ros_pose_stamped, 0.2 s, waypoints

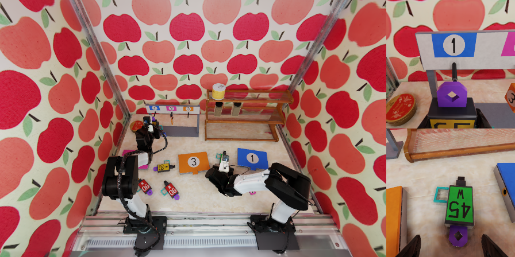R 283 -91 47, 85 -12 -52, -16 -99 -3, 69. L 487 306 194, 99 -5 -11, -6 -100 0, 44. Camera -131 77 889, 64 0 -77, -1 -100 0
right_pose: {position: {x: 0.2830, y: -0.0909, z: 0.0470}, orientation: {x: 0.868, y: -0.077, z: 0.489, w: 0.024}}
right_gripper: {position: 0.0695}
left_pose: {position: {x: 0.4872, y: 0.3063, z: 0.1936}, orientation: {x: 0.746, y: -0.020, z: 0.666, w: 0.018}}
left_gripper: {position: 0.0443}

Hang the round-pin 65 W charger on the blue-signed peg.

right_pose: {position: {x: 0.2813, y: -0.0964, z: 0.0424}, orientation: {x: 0.860, y: -0.114, z: 0.493, w: 0.066}}
right_gripper: {position: 0.0699}
left_pose: {position: {x: 0.4894, y: 0.3060, z: 0.1922}, orientation: {x: 0.744, y: -0.015, z: 0.668, w: 0.017}}
left_gripper: {position: 0.0000}
